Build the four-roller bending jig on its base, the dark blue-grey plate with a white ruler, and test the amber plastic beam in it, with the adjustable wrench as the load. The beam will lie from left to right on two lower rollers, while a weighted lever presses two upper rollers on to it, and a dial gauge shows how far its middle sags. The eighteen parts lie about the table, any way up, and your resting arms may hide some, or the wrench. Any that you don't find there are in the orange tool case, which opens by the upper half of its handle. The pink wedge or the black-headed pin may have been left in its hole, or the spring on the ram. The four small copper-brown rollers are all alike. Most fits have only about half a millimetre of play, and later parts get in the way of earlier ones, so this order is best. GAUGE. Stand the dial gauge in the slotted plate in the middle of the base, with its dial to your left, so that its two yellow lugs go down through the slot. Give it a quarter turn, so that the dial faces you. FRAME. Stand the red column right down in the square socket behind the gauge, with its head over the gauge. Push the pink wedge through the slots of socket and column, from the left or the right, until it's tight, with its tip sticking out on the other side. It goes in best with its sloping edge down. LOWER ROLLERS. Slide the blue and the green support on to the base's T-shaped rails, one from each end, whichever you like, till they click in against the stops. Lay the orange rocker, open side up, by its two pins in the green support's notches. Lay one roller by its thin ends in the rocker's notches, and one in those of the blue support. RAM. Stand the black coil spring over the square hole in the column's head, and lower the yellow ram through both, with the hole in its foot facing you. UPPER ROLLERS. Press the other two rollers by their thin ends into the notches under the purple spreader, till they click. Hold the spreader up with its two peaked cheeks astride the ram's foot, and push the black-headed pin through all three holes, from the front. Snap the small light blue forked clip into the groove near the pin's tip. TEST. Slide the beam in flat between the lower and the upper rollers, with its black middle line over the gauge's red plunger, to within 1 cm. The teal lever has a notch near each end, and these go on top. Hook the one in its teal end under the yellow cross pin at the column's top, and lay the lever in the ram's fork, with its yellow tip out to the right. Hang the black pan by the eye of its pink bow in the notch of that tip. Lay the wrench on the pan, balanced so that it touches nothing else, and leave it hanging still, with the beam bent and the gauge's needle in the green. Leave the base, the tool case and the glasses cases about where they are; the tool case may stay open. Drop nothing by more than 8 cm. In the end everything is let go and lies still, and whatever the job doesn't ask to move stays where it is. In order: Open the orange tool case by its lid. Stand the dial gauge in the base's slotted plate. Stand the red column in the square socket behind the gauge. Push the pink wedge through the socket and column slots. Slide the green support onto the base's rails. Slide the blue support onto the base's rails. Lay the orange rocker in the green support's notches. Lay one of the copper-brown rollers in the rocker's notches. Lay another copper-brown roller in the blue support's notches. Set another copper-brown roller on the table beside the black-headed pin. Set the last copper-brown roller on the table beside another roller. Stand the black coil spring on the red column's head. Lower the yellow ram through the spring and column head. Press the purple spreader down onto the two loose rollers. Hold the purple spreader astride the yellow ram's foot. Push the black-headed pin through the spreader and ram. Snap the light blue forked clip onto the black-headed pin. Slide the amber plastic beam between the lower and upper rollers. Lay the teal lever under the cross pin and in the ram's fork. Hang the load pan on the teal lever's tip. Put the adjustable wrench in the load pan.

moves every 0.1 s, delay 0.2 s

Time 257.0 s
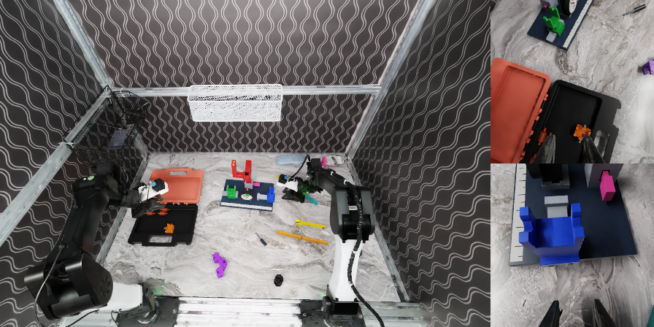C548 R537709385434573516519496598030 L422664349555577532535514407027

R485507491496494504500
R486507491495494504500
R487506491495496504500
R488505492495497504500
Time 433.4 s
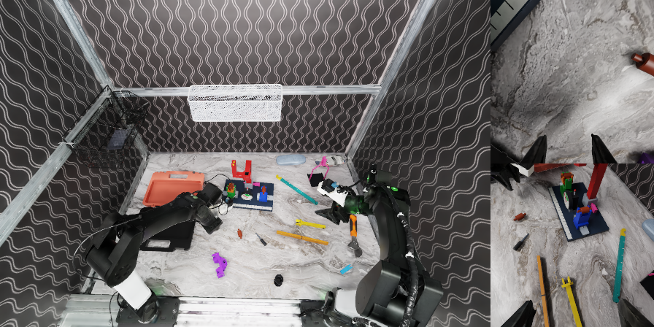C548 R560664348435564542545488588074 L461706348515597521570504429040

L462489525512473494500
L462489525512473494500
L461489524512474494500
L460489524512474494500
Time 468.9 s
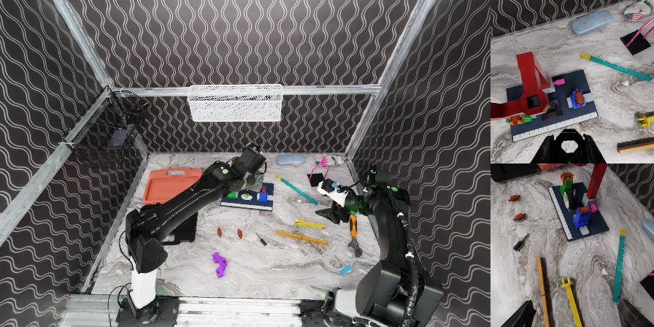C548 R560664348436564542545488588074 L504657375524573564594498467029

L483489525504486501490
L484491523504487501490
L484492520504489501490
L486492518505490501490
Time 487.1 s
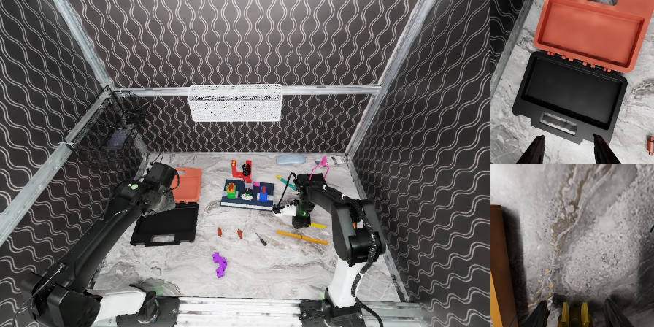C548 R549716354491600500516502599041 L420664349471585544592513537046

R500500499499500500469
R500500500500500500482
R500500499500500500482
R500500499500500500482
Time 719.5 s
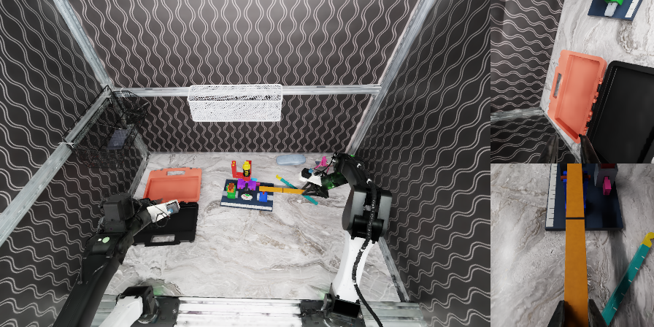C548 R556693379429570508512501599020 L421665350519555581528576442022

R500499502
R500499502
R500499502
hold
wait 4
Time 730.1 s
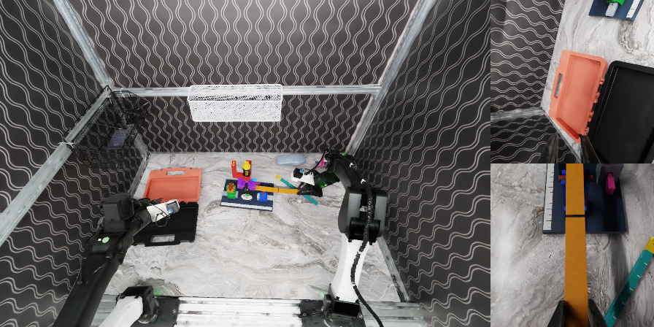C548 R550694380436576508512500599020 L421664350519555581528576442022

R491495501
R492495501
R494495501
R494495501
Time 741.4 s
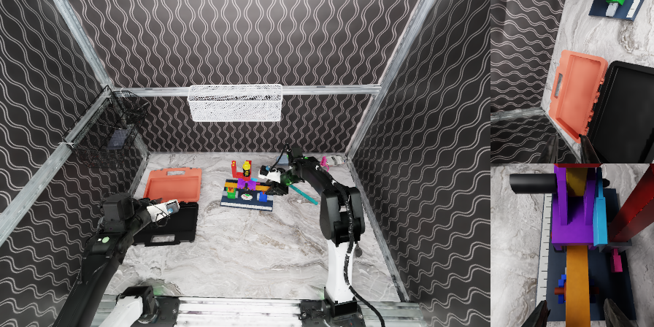C548 R517693383433574509513499599050 L421664350519555581528576442022

R522478499499503496500
R530487501497507491500
R536493502495511487500
R542503504494514482500
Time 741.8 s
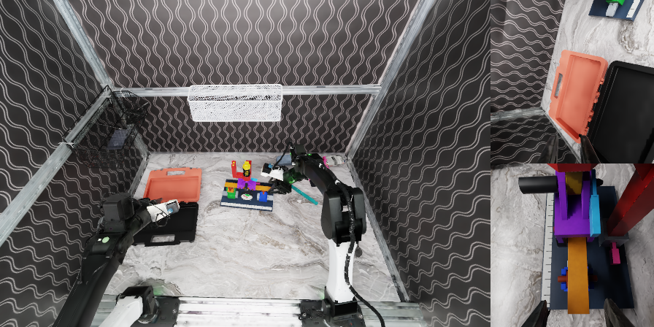C548 R522690384434575509515502599050 L421664350519555581528576442022

R546510504492517479500
R548514505491519477500
R549517505490519476500
R550520505489519476495
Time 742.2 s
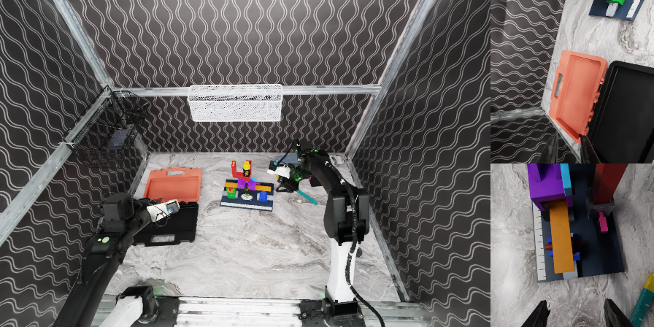C548 R533691386447584512529504596050 L421664350519555581528576442022

R551522503489520476495
R552522502489520476500
R551519501489519476500
R539512501492514482500
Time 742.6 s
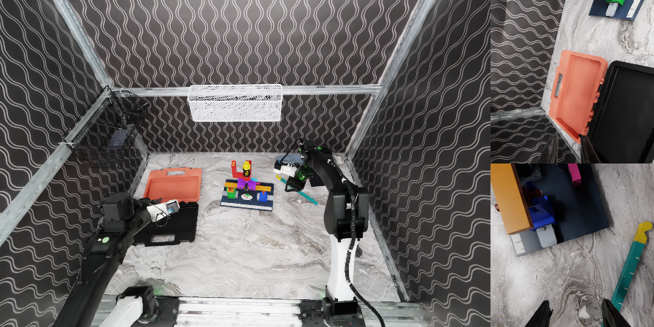C548 R545697387467594510546507589046 L421664350519555581528576442022

R536511500492513483500
R533509498493512484500
R532508499493511485500
R527507498495509487500
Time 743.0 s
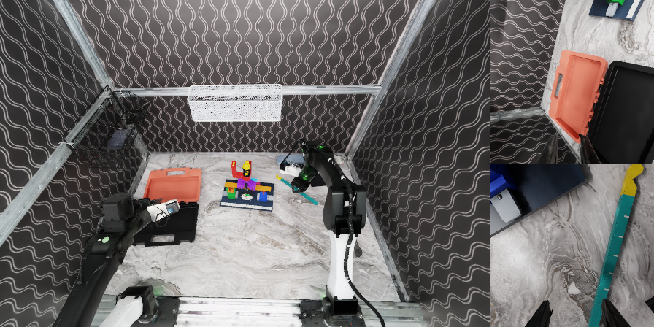C548 R555702389482598506559505581046 L421664350519555581528576442022

R525505498495508489500
R523504498496507490500
R521503499496506490500
R520504498496506491500
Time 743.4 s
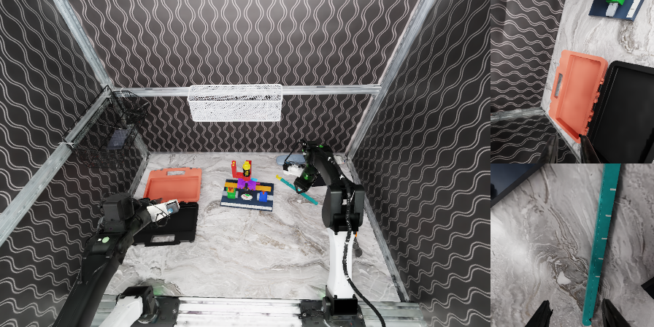C548 R559704390490599504564504576046 L421664350519555581528576442022

R520504498496505491500
R517503498497504492500
R516502499498503493500
R515502501498503494500
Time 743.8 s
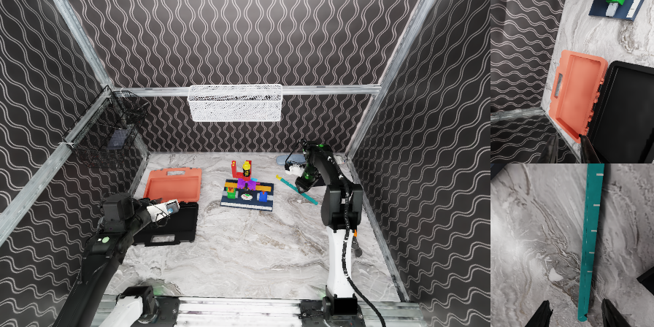C548 R562705390494600502567503574046 L421664350519555581528576442022

R514501501498503494500
R513501500498502495500
R511500496498502495500
R510499496498501495500
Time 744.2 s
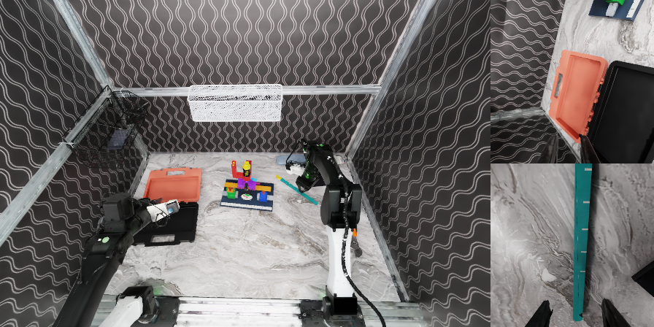C548 R563706391495600502568502573046 L421664350519555581528576442022

R510499496499501496500
R510499496499501496500
R508499497499501496500
R506499497499501497500
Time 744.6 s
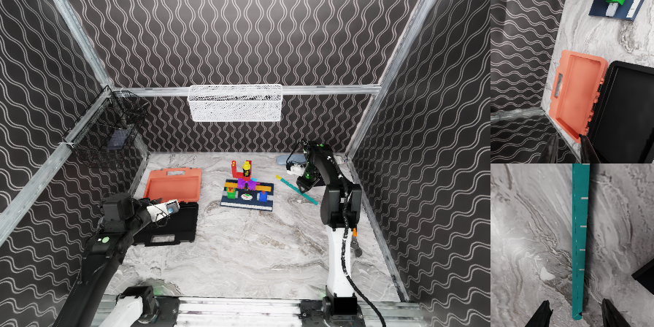C548 R565706391497600501569501572046 L421664350519555581528576442022

R503499498
R501499499
hold
hold
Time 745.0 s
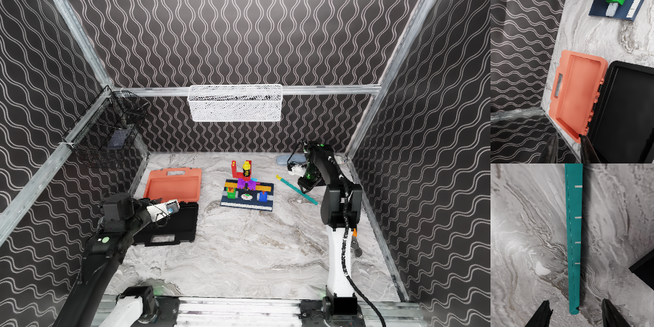C548 R566706390500600500569500572046 L421664350519555581528576442022

hold
R499501501
R499504502501500500500
R499507501
R499510501
R499509503
R499507505503500500500
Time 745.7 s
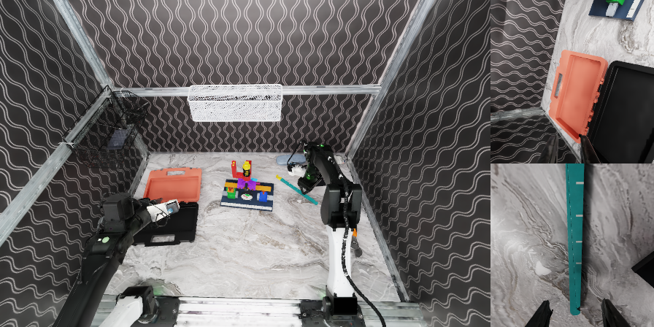C548 R566708389500600498570502572046 L421664350519555581528576442022

R499507506503500500500
R499509504
R499508505
R499509505
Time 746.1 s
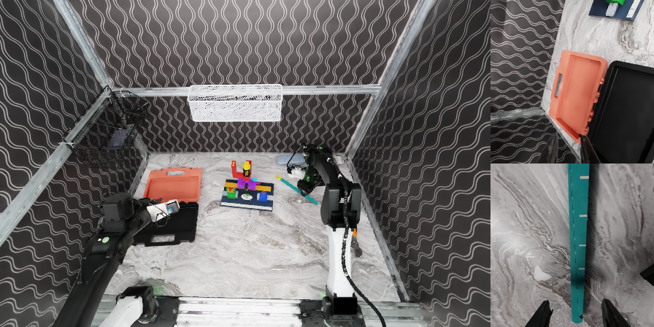C548 R566711389500600498570501572046 L421664350519555581528576442022

R499507505503499500500
R499509505
R499509505
R499508506
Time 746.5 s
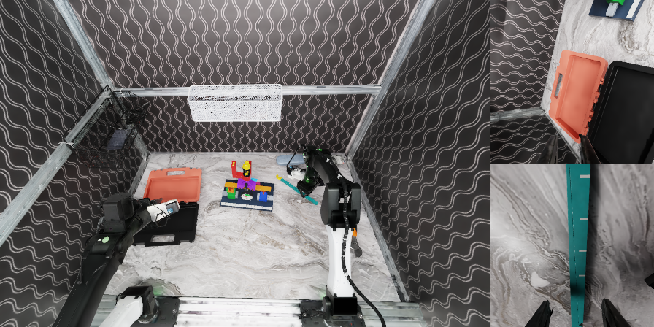C548 R566713389500600498570501572046 L421664350519555581528576442022

R499508505
R499510504
R499510503
R499510504
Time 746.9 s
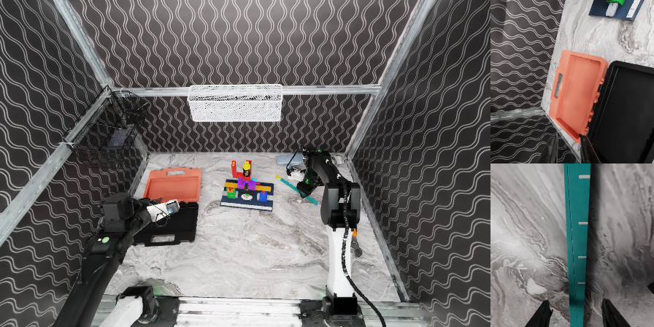C548 R566715389500600499570501572046 L421664350519555581528576442022

R499511503
R499509503
R499506503
R499503505
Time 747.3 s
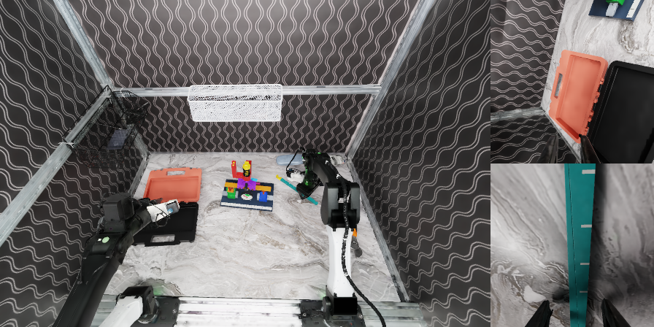C548 R566718389500600499570501572046 L421664350519555581528576442022

R499503504
R499503503
R499502502
R499501502
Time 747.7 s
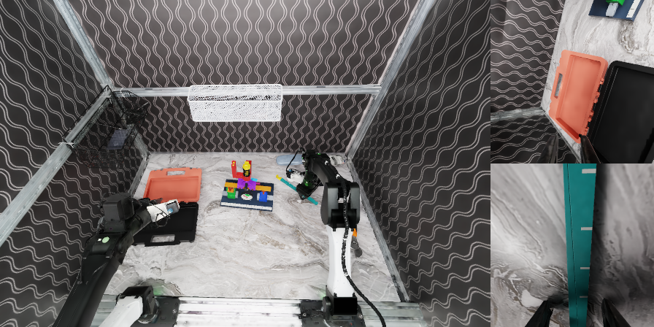C548 R566718389500600500570500572046 L421664350519555581528576442022

hold
hold
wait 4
R500500501500500500460
R500500501500500500460
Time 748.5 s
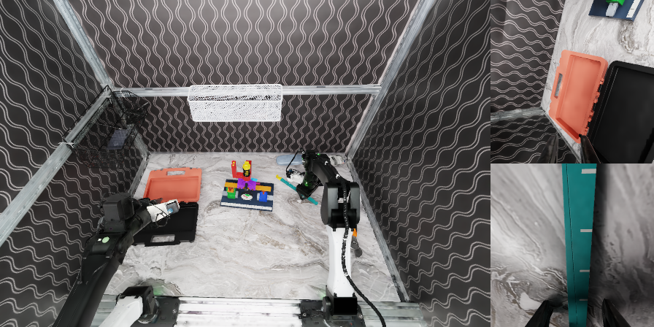C548 R566718389500600500570500572046 L421664350519555581528576442022

R500500501499500500475
R500500499499500500488
R500500499499500500488
R500500498498500500488
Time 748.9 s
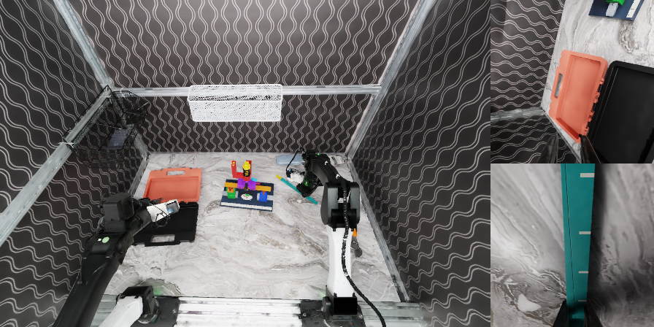C548 R566718390500600501570499572013 L421664350519555581528576442022

hold
hold
R500500497
R500500497
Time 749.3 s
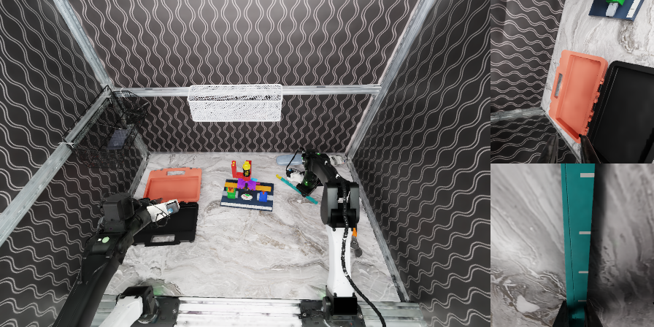C548 R566718391500600501570499572014 L421664350519555581528576442022

R500500498
hold
hold
hold
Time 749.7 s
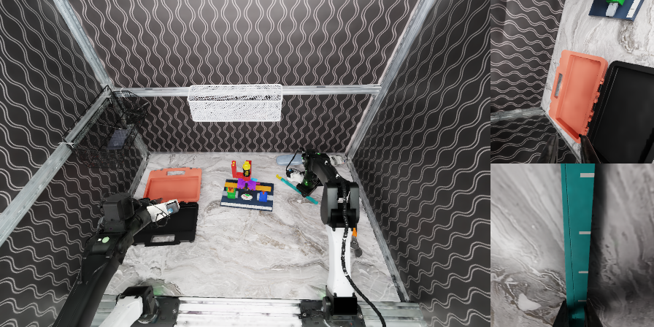C548 R566718390500600500570500572014 L421664350519555581528576442022

hold
R499497498 L507499499500504497500
R498493497499499501490 L514498498499507495500
R498484498501498503490 L526495495499513490500
R498475500503497504490 L535492494498518486500
R496470500508494509490 L541488493497521483508
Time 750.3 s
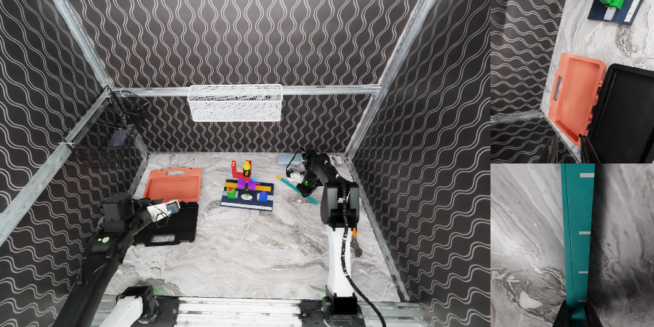C548 R566718389500600499569501572014 L423664349524555580528575441022

R494463501513491513490 L544485492497522481508
R492458497517488518490 L545484491496523480507
R489455497521487520490 L546484489496523479500
R483457497522485522490 L546483489496523479505
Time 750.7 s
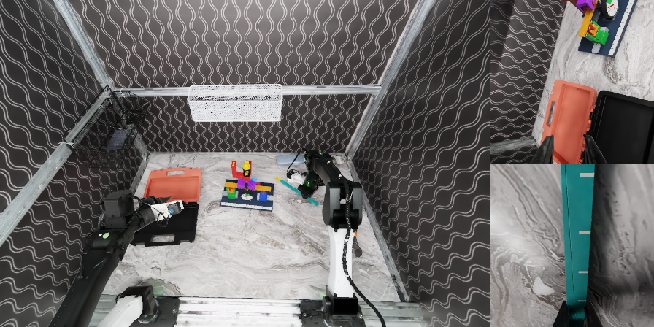C548 R566713385489599501563506577014 L435661348549550571527569433031

R479461496522485523490 L546482489497523479500
R474464495522484523490 L545479490498523479506
R473464493522484523490 L544477491499523479500
R470462493523485523490 L543476491499523479505
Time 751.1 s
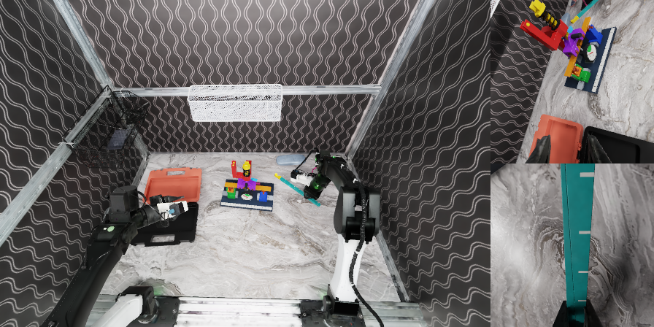C548 R562706379470595512553506585014 L447659346571543556524561424038

R469460494524485523490 L543475491499524479500
R467459494524485524490 L542475491499524479500
R466459493523485524490 L542475490499523479500
R463460492523485524490 L541474489499523480500
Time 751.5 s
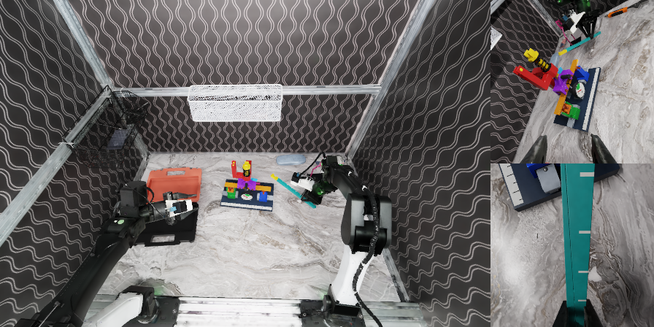C548 R555700375453586519542503591014 L458655345586531541518555419042

R461460489523485524490 L539476488499523480500
R459459488523485524490 L536481488498523481500
R458457488523485524490 L534485487497522482500
R455456488523485525490 L530488487497519485500
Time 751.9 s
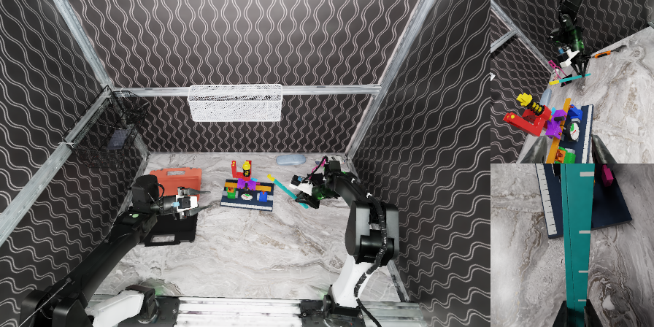C548 R547694370435573523531497595014 L470649343597514521511552415042

R452456487523484525490 L526490488497517487500
R450456487523485525490 L518494490497513491500
R451455487523485525490 L513500493496509494500
R463460491519489520490 L507502494496505497500
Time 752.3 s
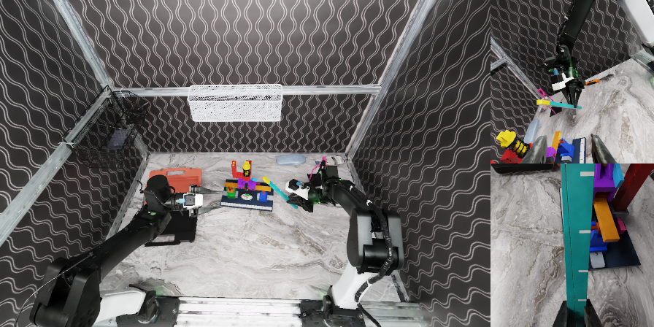C548 R534688366420555523520488597014 L479647341600501503502548413042

R464458491519489519490 L503503495497503499500
R463458490519489520490 L501505496497502500500
R466462489516490518490 L501506497496502500500
R464460487517489518490 L501507497496501500500
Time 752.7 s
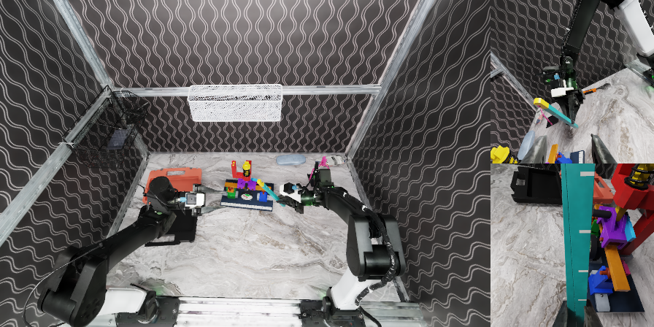C548 R522681363410538521513477596014 L480646340600498500501549413042

R463457486518489519490 L501508498496501501500
R465458485517490518490 L501507498496501501500
R462458482517489518490 L500505499
R462457482517489518490 L500504500
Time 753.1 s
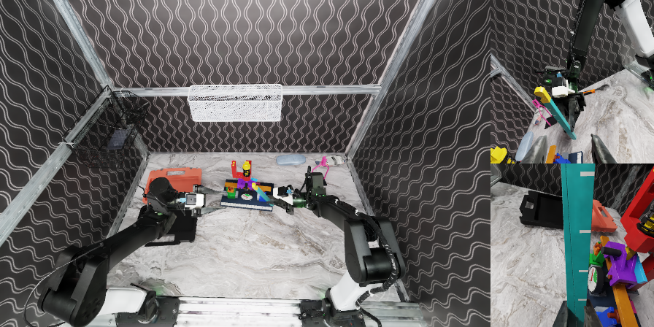C548 R511677359404524516509470595014 L480647340600498499500547412042

R467461482516490516490 L500504500
R469466483514491515490 L500502500
R474474485512492513490
R477480486509493511490
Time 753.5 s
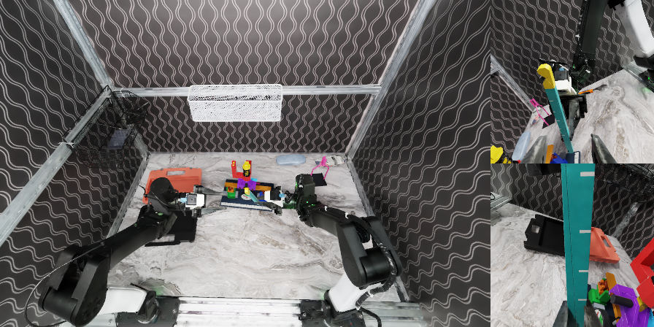C548 R501670356401511510505461592014 L481647340600498498499546411042

R485483488508495508490
R488483489508496507490
R489485489507497506490
R488489489505496505490
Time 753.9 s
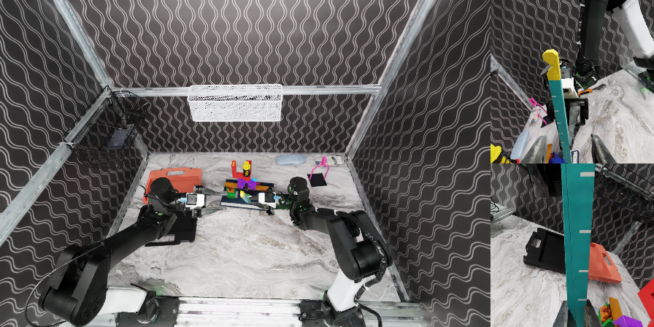C548 R496668354400505507504458591014 L481648340600499498499545411042

R489491490505497505490
R491491492505498505490
R491491492504498504490
R491491492504498504490
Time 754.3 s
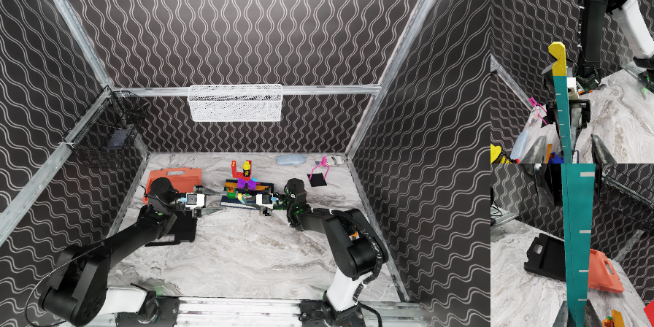C548 R492668352400502503502456590014 L481648340600499498499545411042

R492491492504498503490
R495492494504499503490
R498491496504500503490
R499490497504500503490
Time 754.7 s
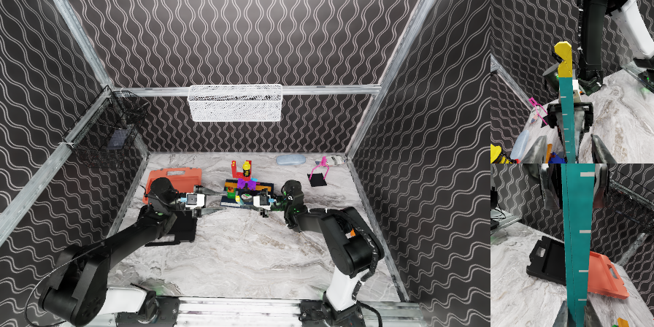C548 R490668351400502500500457590014 L481648340600499498499545411042

R499490497504500503490
R499490497504500503490
R499490497504500503490
R499491497504500502490
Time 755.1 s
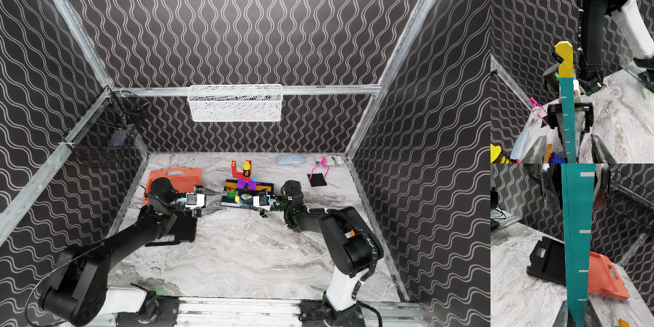C548 R490668351400501500500456590014 L481648340600499498499545411042

R499494497503500502490
R500496497
R500497498
R501498499
